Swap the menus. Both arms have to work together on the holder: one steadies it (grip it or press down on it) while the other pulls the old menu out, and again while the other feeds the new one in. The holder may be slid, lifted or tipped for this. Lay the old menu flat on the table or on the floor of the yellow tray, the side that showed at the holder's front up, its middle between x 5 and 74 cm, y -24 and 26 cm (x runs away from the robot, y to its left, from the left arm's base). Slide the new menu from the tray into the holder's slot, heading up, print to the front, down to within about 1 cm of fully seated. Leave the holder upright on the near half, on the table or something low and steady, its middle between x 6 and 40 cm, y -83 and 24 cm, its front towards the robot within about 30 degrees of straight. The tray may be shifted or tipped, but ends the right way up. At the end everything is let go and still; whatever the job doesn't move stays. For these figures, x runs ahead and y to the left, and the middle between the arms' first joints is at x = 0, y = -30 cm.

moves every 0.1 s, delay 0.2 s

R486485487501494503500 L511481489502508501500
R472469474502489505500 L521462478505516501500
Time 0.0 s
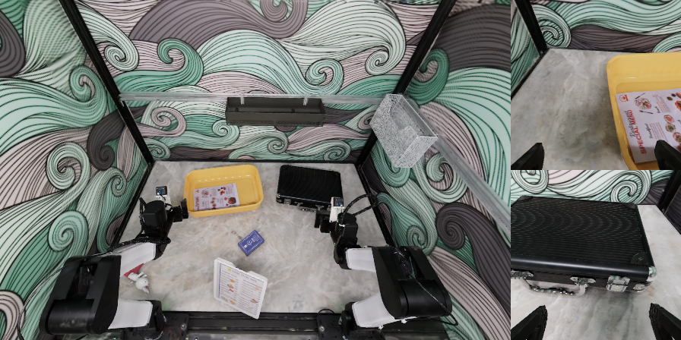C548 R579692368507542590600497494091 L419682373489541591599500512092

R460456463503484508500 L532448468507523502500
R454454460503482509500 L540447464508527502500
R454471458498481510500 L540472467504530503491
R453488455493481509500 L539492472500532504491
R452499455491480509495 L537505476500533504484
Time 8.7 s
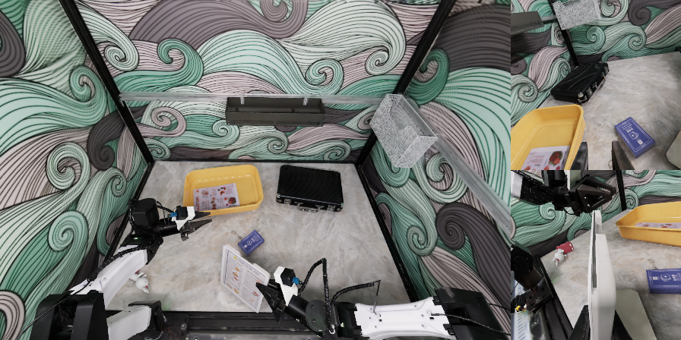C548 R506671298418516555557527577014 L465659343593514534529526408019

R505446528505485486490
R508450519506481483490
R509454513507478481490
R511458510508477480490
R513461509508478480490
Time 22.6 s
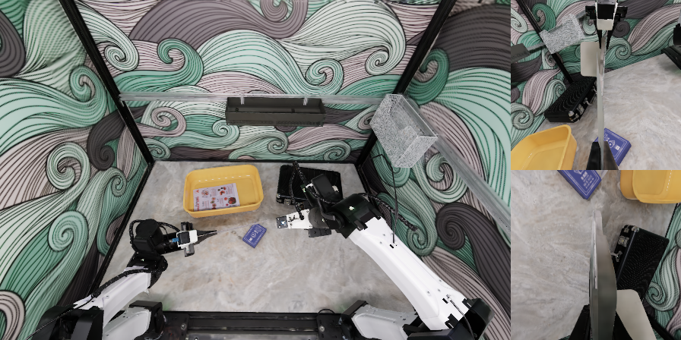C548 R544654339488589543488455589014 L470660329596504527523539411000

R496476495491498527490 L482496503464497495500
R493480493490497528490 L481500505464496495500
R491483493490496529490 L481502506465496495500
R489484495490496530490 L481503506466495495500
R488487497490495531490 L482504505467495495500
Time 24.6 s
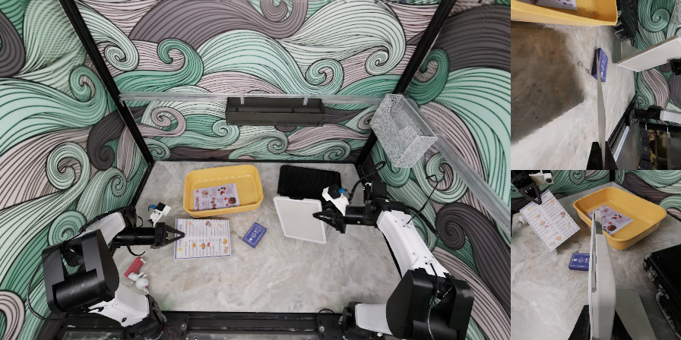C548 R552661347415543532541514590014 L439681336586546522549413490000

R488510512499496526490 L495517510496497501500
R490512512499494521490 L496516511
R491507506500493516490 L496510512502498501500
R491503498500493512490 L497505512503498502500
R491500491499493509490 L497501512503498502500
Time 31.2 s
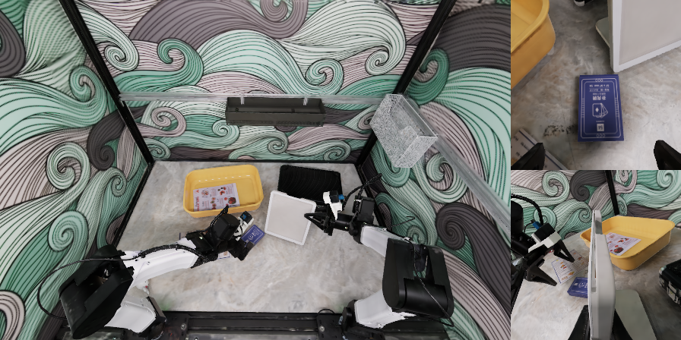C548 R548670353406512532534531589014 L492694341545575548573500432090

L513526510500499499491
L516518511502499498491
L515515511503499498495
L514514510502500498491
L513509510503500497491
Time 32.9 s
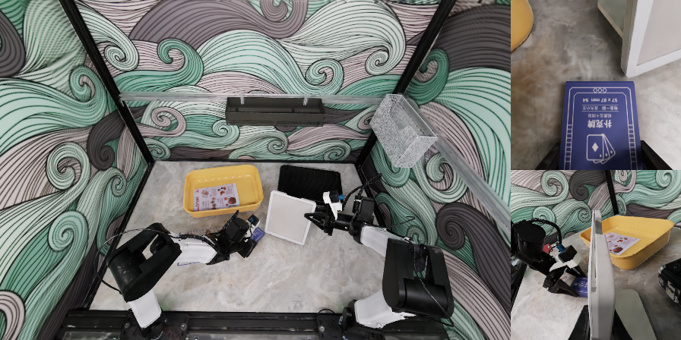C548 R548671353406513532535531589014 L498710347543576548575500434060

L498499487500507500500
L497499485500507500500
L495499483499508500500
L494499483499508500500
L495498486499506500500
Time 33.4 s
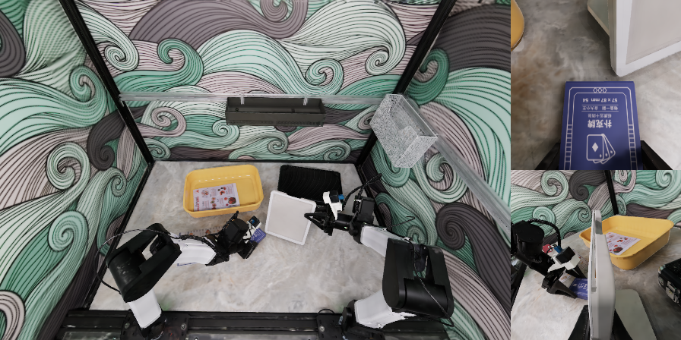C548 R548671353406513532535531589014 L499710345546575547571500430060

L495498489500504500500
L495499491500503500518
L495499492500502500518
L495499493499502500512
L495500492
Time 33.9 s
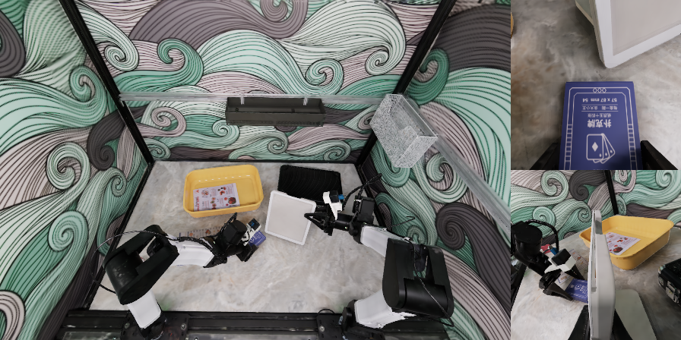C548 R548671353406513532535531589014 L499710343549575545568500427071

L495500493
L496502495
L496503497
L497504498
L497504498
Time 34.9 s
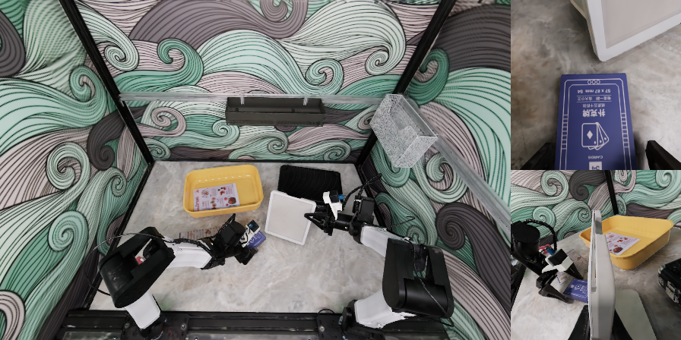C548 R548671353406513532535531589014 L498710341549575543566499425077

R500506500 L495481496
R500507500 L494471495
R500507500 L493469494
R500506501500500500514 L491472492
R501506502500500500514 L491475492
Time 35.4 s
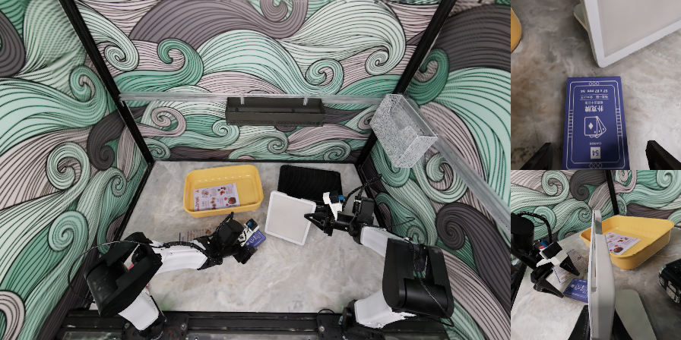C548 R548671353406512532534530589014 L497703340550574544566500425077

R501506502499500500535 L475471508497492501500
R502510504497502499524 L459466525496484500500
R509511503496503498517 L445462538495478499500
R516510500496503498505 L441462540494476499500
R528504495496503498500 L442469537492476499500
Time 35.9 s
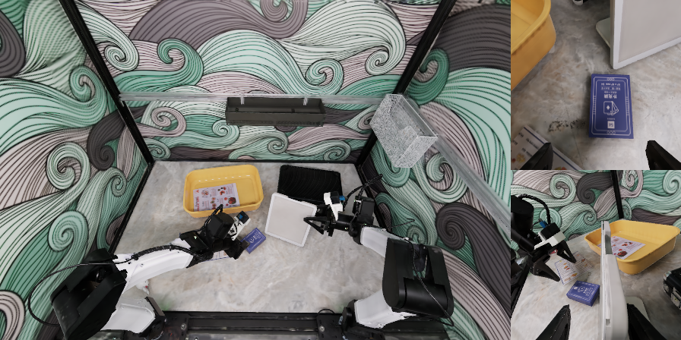C548 R548669352405509529531528591051 L487691343546575547573499432077

R538499490497502498500 L442475534491476498500
R527484486503501496500 L441484534491476498494
R514469480508499494500 L441490534491475498494
R505452479515499493500 L442498536491475497491
R500443483519499491500 L442504538490474497494
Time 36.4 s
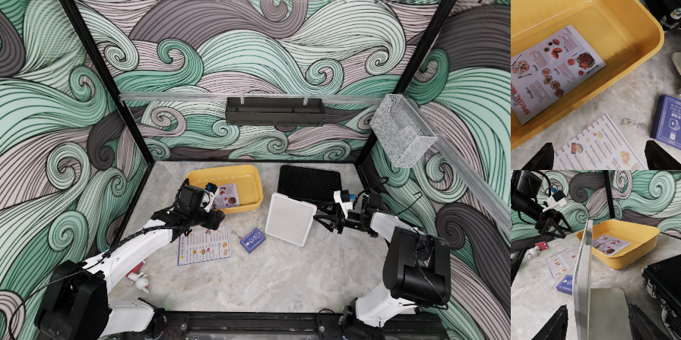C548 R558668354406512534535521591054 L462679360529577557592494461074

R491447484520499491500 L440506539491474497491
R488452491520500490500 L440505541492474497494
R478463496519501490500 L445503537494476497491
R469473499518501490500 L451503533494478498494
R457486504518503490500 L463504524495482498500
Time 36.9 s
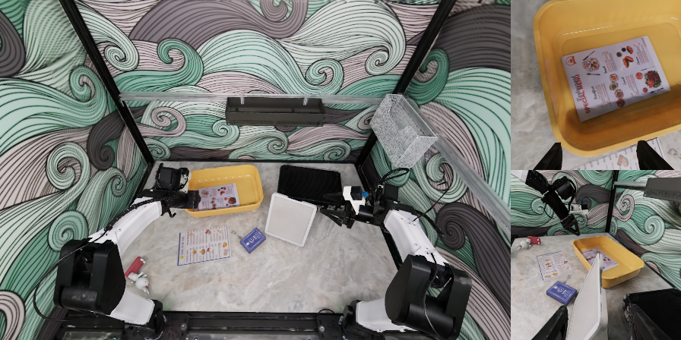C548 R557646350407511536535487593054 L437679376512582556599488495060

R452490512520506490500 L472504519496486499500
R469494516514509493500 L483504510497491500500
R489493519509511496500 L490503507498494500500
R506494519504512498500 L494503505498496500500
R507499514501510498500 L494502505499496501500
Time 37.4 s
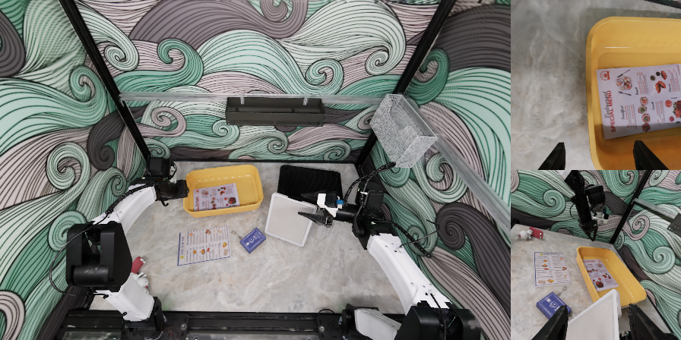C548 R538641346406512531525462589054 L426680384505584554598486512056

R506502510499508499500 L494502506499497501500
R506503509499507499500 L494502505499497501500
R505503506499506499500 L495502505
R504503504499504499500 L497501502
R502502502
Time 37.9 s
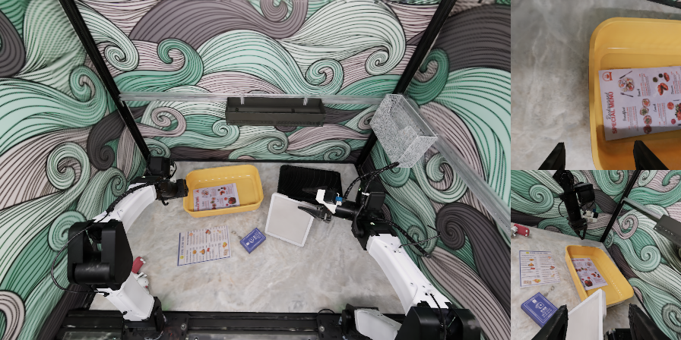C548 R539640349408512538530460586054 L425680384504585553598486514056

hold
hold
hold
hold
R485500499505500498500 L500512507
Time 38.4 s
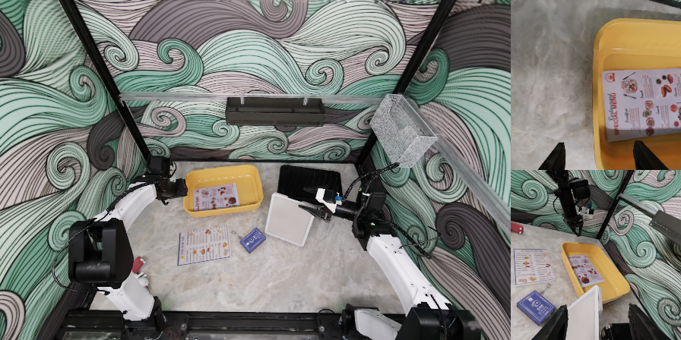C548 R539640350410513541533459585054 L424680385503585553598487516056

R470499499510500496500 L500524515
R459497500514500494500 L501533521
R455493502518501494496 L501532523
R458492507521503494500 L501526524504499500500
R460493508521504494500 L501520525505499500500
R460494510521505493500 L501518524505500500490
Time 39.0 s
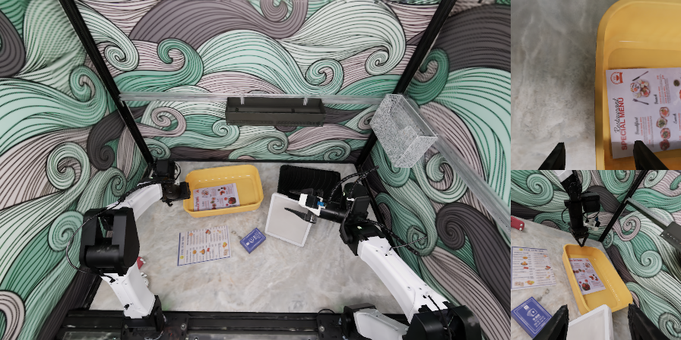C548 R526641348409514539528449582052 L424692389503587549598488517056

R459496511521505493500 L502515523505500500490
R461494512520505494500 L502512520505500500495
R473491513517505496500 L502507516505500500500
R477485513517505497500 L501503512505500500486
R479481512517504498500 L501500510504500500486
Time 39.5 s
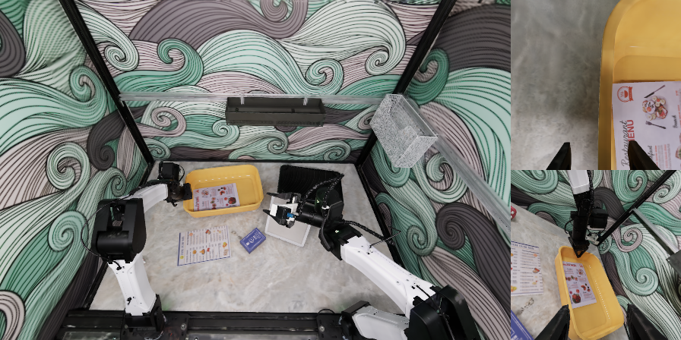C548 R509643347410515541521433571051 L424701395502587549598487518046

R477481509516502499500 L502499508503501500492
R479483508514501499500 L502500507
R482485508512501499500 L502501505
R484484507511501500500 L502501504
R485484506511501500500 L502501504
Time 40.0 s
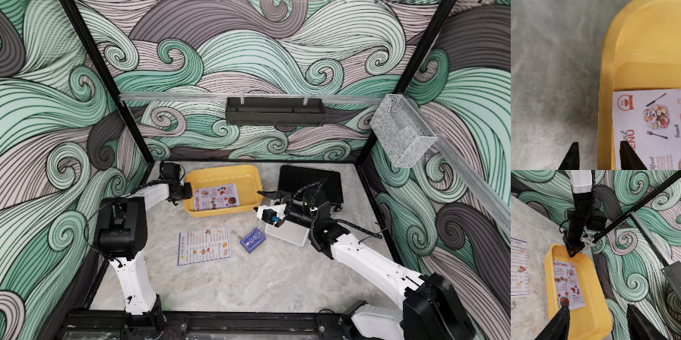C548 R503643349412514545519424562051 L424702397502586551598487518033

R485485505510501501500 L502501504
R485485505510500501500 L502502504
R485485505509500501500 L502501503
R488484505508500501500 L501500502
R491484504507500502500
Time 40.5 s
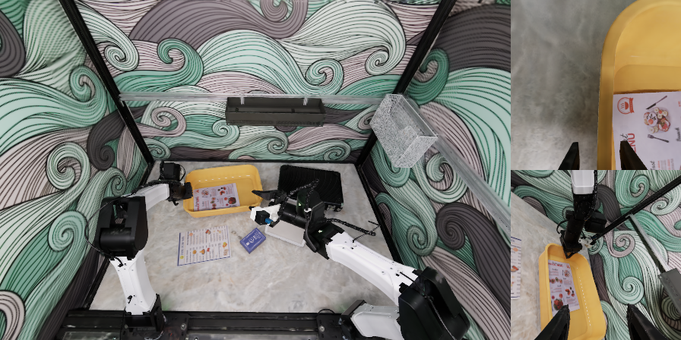C548 R499643350413514547518420557051 L424702397502586552598487518033

R493485504506500502500
R493486504506500502500
R493487503506500502500
R493486503505499502500
R494488502505499502500
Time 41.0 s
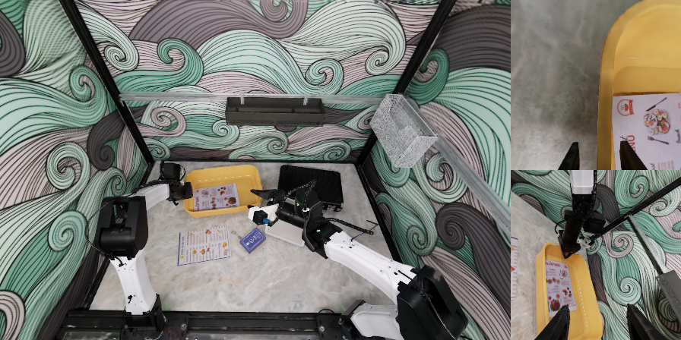C548 R498642350413513547518419555051 L424702398502585552598487518033

R496491502503500501500
R498497500
hold
hold
hold
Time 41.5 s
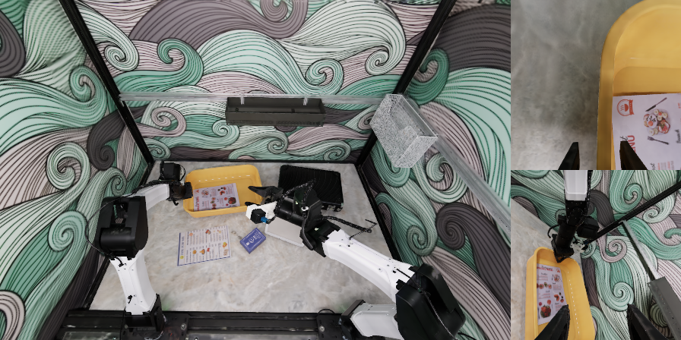C548 R496639351412509547519416551051 L424702398502585552598487518033

L500500500500500500468
L500500500500500500468
L500500500500500500487
L500500500500499500495
L500501499500499500495
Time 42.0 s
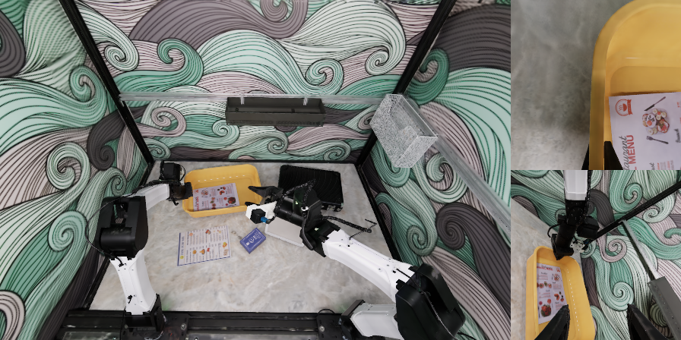C548 R496639351413509548519416551051 L424702398502585552598488517006

L501500500500499500495
L500485498500499502495
L499470497499499505495
L497446493498500510495
L494423489498501515495
L490408483499503519495
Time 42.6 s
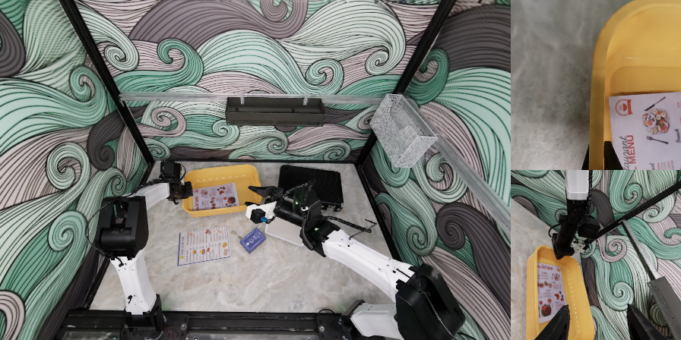C548 R496639351413509548519416551051 L423701398500586551598490517006

L488401478500505520495
L488408474500508520495
L488418470499510520495
L488428467498513520495
L488432466498515520495
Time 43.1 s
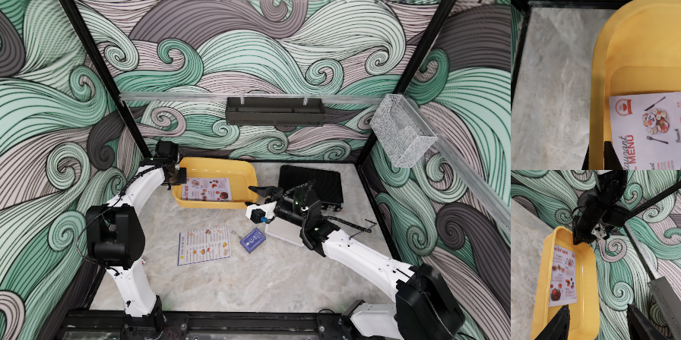C548 R496639351413509548519416551051 L419672395482585550598513512006

L488430468500517520495
L489427470503519520495
L490426472505520520495
L491427474506520521495
L491430477507520521495
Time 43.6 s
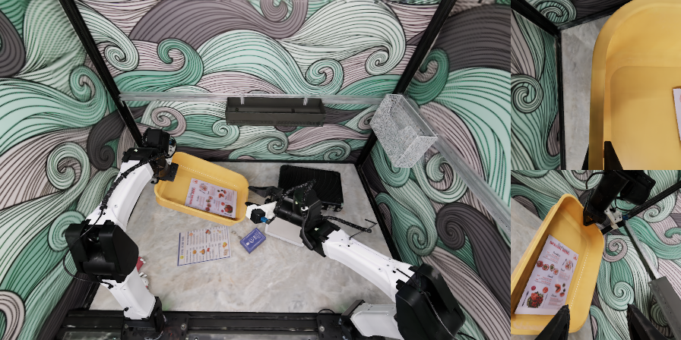C548 R496639351413510548519416551051 L415655387473582550594534494006

L492433480508520521495
L493437482509520520495
L495438484510519520495
R478499500508500497495 L497439487511518520495
R457498501515500494495 L497439491514516520495
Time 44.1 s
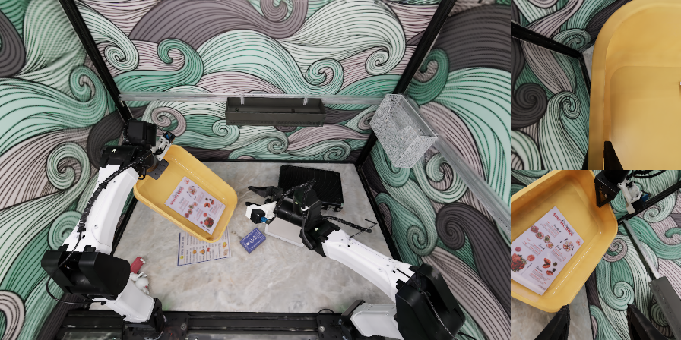C548 R496639351413510548519416551051 L413634380469572562577557471006

R439496501522500492500 L497440494516514520495
R436493503527502492500 L498441496518512520495
R440489506530504492500 L499446497518508520495
R441485508531504493500 L499453498517506519495
R441485508531504492500 L501458500517504519495
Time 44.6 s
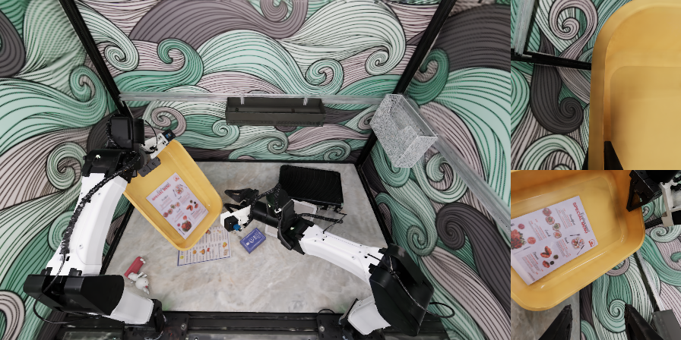C548 R476641350412511546508408538046 L412619378468559574555575464006

R440486507531504492500 L500460500518502519495
R462490506523504495500 L499458498519500519495
R483493505515504497500 L498454497521500519495
R500495505509503499500 L496455496519499514495
R503492506506503501500 L495458495517498509495
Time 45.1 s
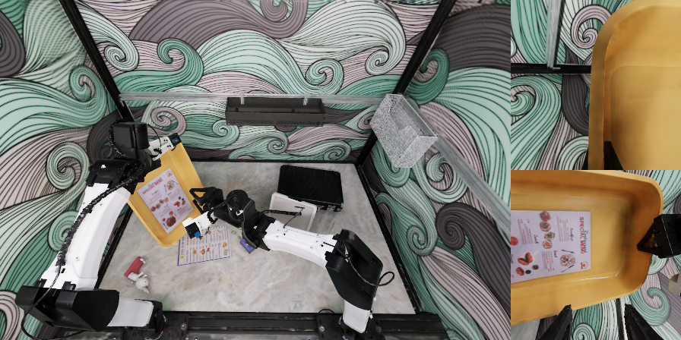C548 R452639350412506548498400508046 L414615379462545581535588468006

R502492504505502502500 L496462494515498504495
R502492504504501502500 L498468493513498502495
R501493503503501502500 L499472492511499501495
R501496502 L499474491510499501495
R501498501 L498476492509499501495
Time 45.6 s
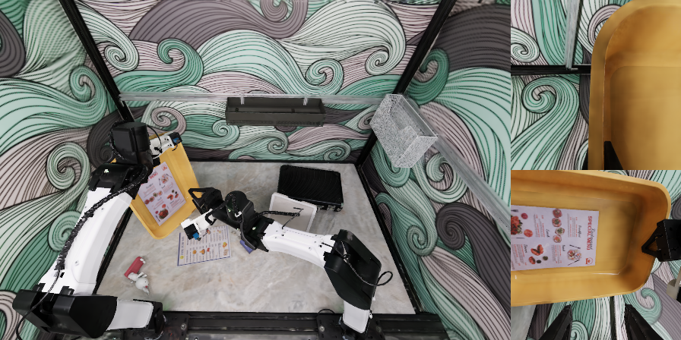C548 R452639351413504550496400502046 L413611380458535584527593474006

L499482495507499500495
L500491500504500500495
L501500503
R500502500 L501504503
R500502500 L501505502
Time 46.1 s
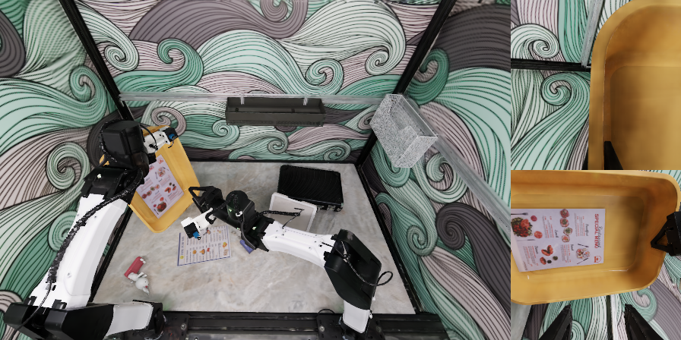C548 R452637351414502550498400500046 L413603377457526586526595484006

R500502500 L501504502
R500502500 L501503502
R500502500 L501503502
R500502500 L501503502
R500502500 L501503502
L501503502
L500503502
R488499509 L500502501
R477496518
R475495520498500500500
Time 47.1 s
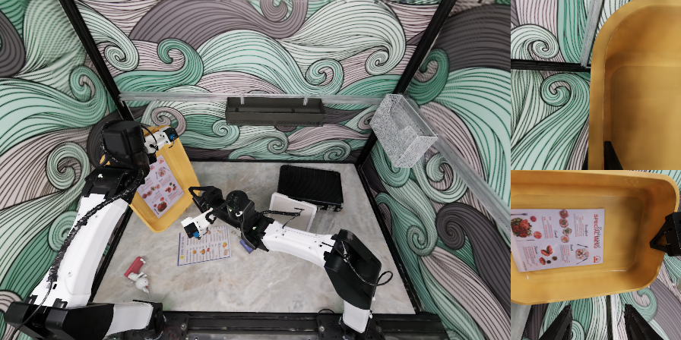C548 R452637351414502550498400500046 L413603378457527586526595483006

R473498522 L505500496501499502495
R472500522496500498500 L512499492502499504495
R474500520497500498500 L513499491503499505495
R479505514496500498500 L516493484506499507495
R484510510496500497500 L516485478510497509495
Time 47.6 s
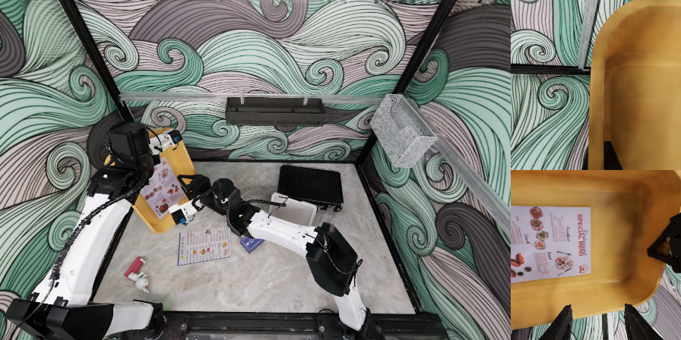C548 R441632361414499551501400499046 L416606378459528587524595480006

R489509506496500497500 L520481474513497511495
R494508503497500498500 L521480474514496511495
R497507500497500498500 L510480480512495508495
R498505500 L506482482511494507495
R498505499 L503483483510494506495
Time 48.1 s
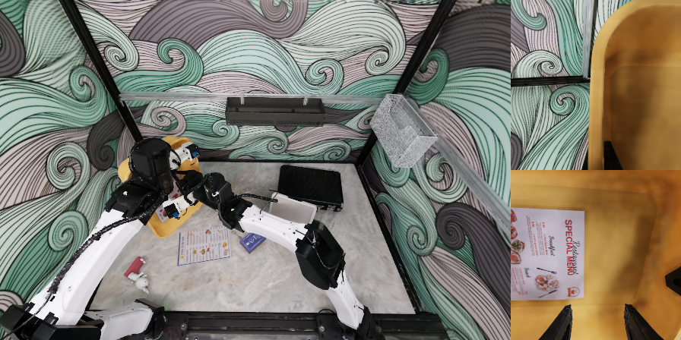C548 R436633364414501551500400501046 L428609373460519590511598485006

R498504499 L505486482509495506495
R498503499 L505487483508495505495
R498502499 L502487484508495504495
R498502499 L501488486507496503495
R499502499 L500489486506496503495
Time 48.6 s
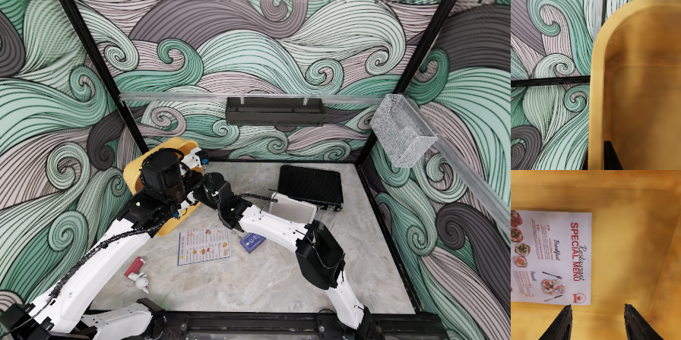C548 R436634364414502551499400502046 L433608370458510590503600491006

L497488488506496501495
L498490488505497501495
L499491489505497501495
L501493488504498502495
L499493490504498502495
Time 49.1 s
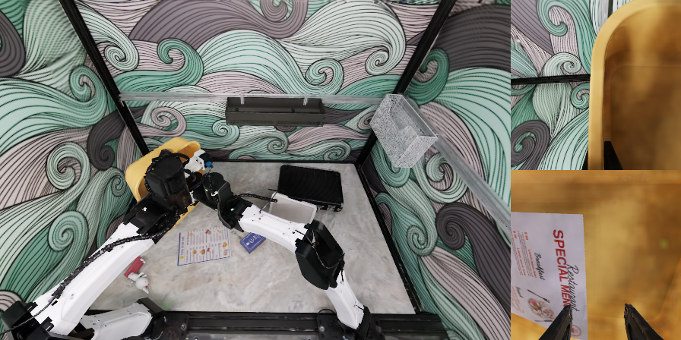C548 R436634364414503552498400503046 L436607367456504590499600495006

L496492491503498501495
L494491492503498500495
L495491492503498499495
L495492492503498499495
L495492493
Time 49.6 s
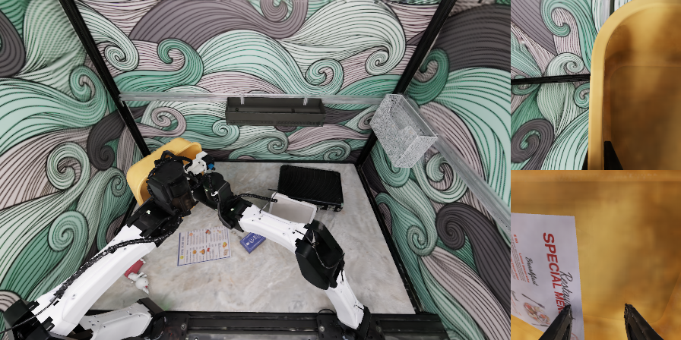C548 R436634364414503552498400503046 L437607366455501589497600497006

L496494494
L498497496
hold
L501502501
L501502501
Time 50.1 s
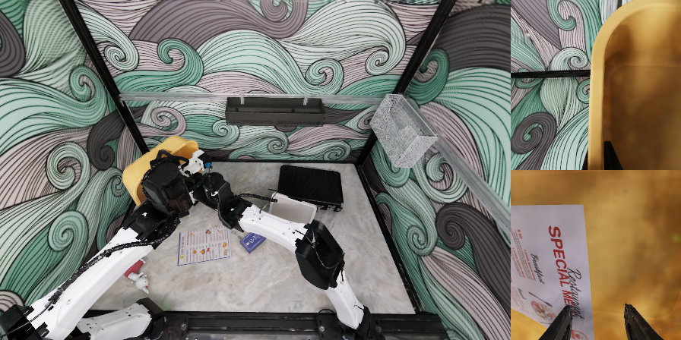C548 R436634364414503552498400503046 L435605364454499589498600500006

L501502501
L501502501
L501502501
L501502501
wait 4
R510507494501497500500 L492498506498500497495
R520514488501495499500 L483496511496500494495
R525516484498495494500 L476494515494501491495
R527497485498496492500 L472492517494501489495
R526479486498497492489 L474495517494502488495
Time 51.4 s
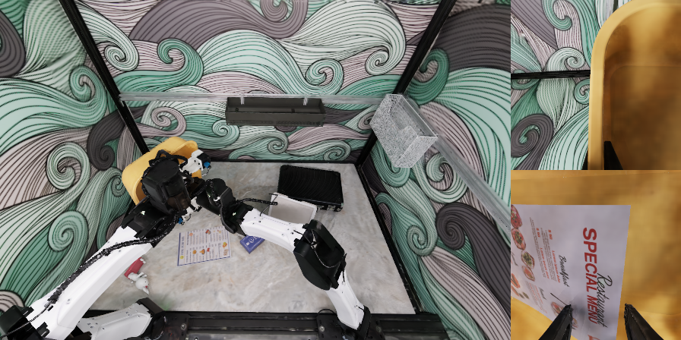C548 R438645363414509550493400507046 L433605366453502588500600498006

R525481485497497489489 L477501519492503488495
R525499485494498485483 L477504519492504488495
R524519487491498481488 L477505519492504487495
R519522490492498484493 L486504512494503490495
R519522491492498485487 L495502507497503493495
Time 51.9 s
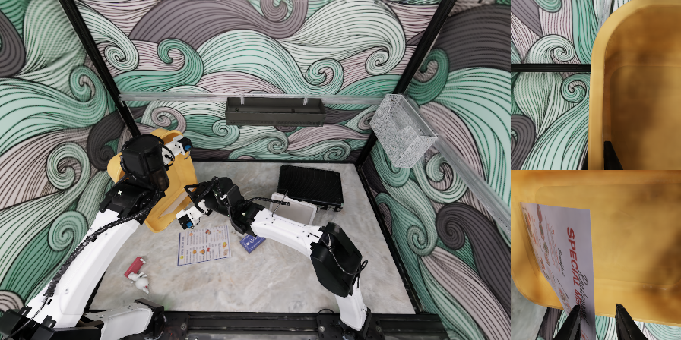C548 R446645359415522548481402511028 L421603373453514587513599491006

R518516490493498487488 L501500502499502495495
R518511490494498488494 L501498501500502497495
R516503491496498491500 L499495501
R514497492497499493500 L498493501
R513493493497499494500 L499493500
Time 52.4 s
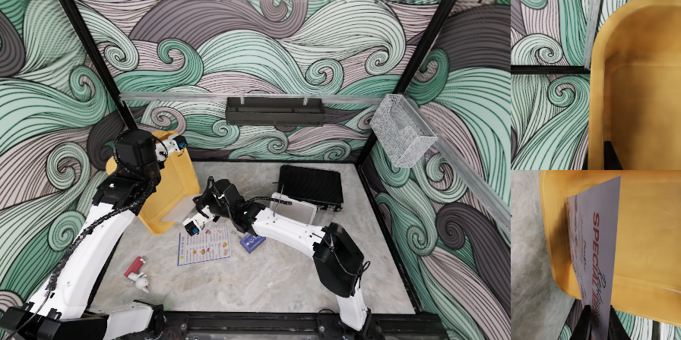C548 R450657356420542544464409521013 L418605375456522587518597485006

R513491493497499494500 L499494500
R512489494498499494500 L498498500
R511486495498499495500
R508481497500499497500
R508482497
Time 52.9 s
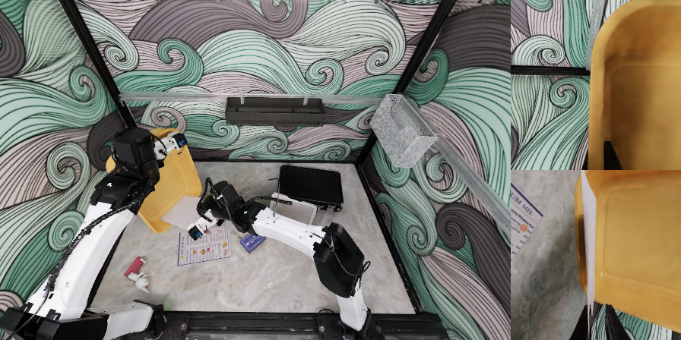C548 R453663355425552541455414526013 L419603375457521588519597486006

R508483497501499499500
R507483498501499499487
R507482498501499500487
R506481499
R508488497 L500497500
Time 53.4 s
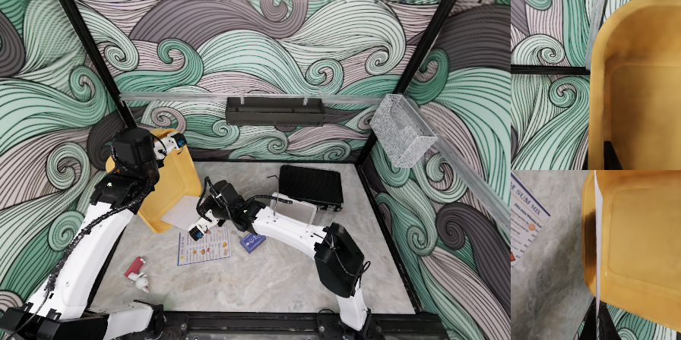C548 R454663354427555540452417528002 L418603375457521588520597486006

R508488497 L500497500
R507489497 L500497500
R504491498 L500497500
R501493499 L500497500
R499494500 L500497500
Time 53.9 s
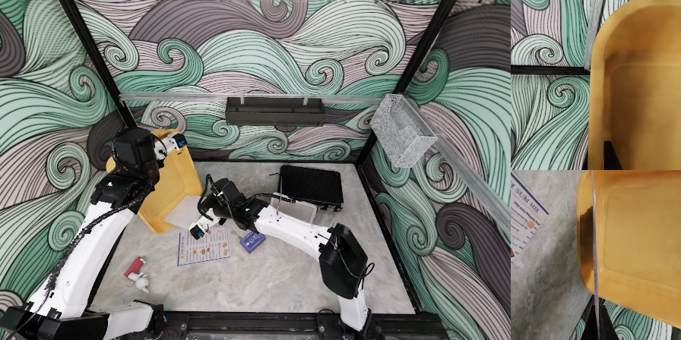C548 R455660354427555540452417527000 L418604375457522588520597485006

R498495500 L500497500
R498495500 L500498500
R498495500 L500498500
R498496500
R498496500
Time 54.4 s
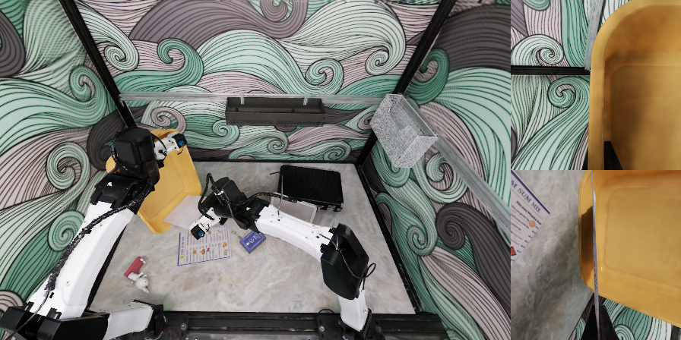C548 R456660353427556539451417527000 L418604375457522588519597485006

R499497501
R499497501
R499497501
R499498501
R499498501
R499498501
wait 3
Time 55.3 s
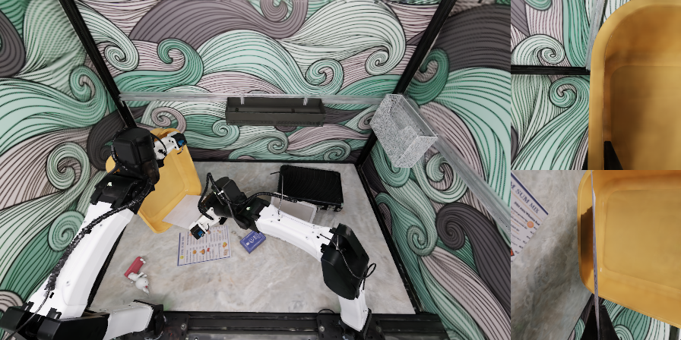C548 R455659353426555539452417526000 L418603375457521588519597486006

hold
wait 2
R515490492
R530480484
R544473475
R549475470
